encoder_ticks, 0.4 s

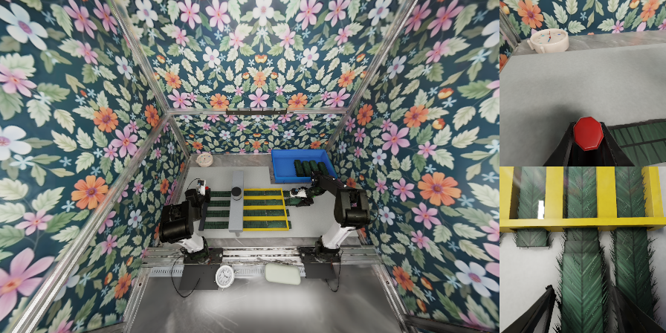R joints -4 100 62 -53 -32 -95, 291 -242 50, -1 52 -86, 100 1 -1, 61. L joints 15 90 19 45 21 9, 367 342 63, 89 -13 -45, -14 -99 0, 25. Camera -119 63 898, 63 0 -77, -1 -100 0
1999,3184,2750,1442,1681,964,61,2218,3070,2268,2556,2287,2149,25

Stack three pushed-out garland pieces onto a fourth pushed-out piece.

1987,3209,2733,1475,1676,952,62,2215,3071,2278,2545,2302,2151,12
